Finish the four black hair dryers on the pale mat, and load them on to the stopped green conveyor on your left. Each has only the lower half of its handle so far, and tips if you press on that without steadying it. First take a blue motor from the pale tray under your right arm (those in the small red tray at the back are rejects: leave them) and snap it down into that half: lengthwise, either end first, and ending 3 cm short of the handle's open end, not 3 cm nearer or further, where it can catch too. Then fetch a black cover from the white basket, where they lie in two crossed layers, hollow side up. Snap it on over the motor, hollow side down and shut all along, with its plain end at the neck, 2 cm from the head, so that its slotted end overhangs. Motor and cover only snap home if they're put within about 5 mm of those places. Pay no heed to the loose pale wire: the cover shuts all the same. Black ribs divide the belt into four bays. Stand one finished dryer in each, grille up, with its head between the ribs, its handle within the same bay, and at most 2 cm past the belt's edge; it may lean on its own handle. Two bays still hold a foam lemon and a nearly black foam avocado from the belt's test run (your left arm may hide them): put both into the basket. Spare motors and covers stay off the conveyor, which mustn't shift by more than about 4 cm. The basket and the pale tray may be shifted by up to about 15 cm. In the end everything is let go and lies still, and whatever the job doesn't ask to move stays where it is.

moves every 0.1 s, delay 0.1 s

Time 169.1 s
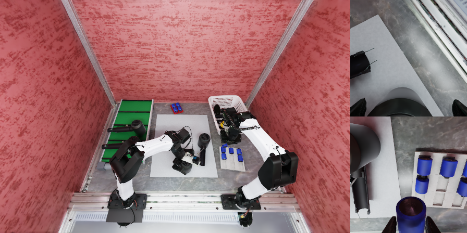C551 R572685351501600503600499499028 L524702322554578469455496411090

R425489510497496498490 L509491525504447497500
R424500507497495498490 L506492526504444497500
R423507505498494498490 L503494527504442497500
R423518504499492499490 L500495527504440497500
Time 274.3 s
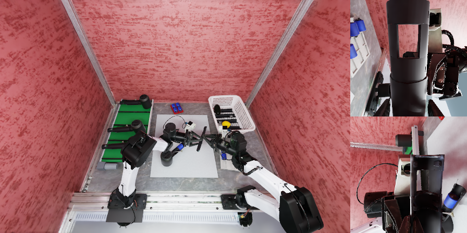C551 R546674355426526562531595498002 L540681348598497479496400493035

R500504500 L496503497500501500466
R500503500 L496502497500501500466
R500503500 L497502497500501500466
R500502500 L497502498
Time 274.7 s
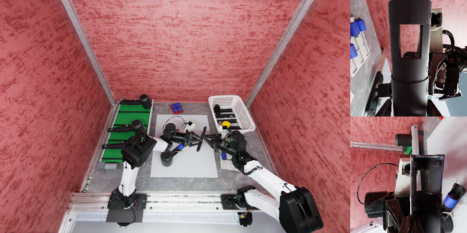C551 R545674355426526561531595497002 L540681348598497480495400494035

R500502500 L497501498
R500502500 L497502498
R501502500 L497501498
L498501499
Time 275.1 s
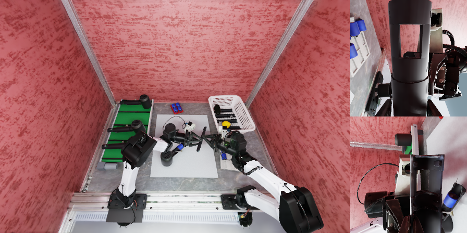C551 R545674355425526561531595497002 L540682348598497480495400494035

L499501498
L499501498
L499500498
L499501498
L499501498
L499500498
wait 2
R499502499500499500518 L499500498
R498503497499498500518 L499499497
R509504494499498499513 L490501504501499501490
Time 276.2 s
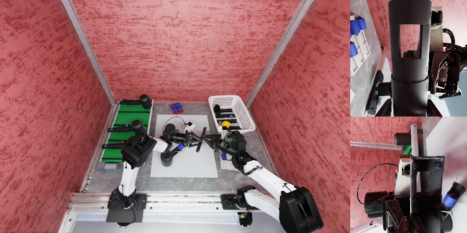C551 R545675354425527561531595497018 L539682346597497477496400494035

R519504490 L481501514500495502490
R527501488500499499500 L473501513503485507490
R526497485501498500500 L469499508505477512490
R513497486501496500500 L472498499511474519490
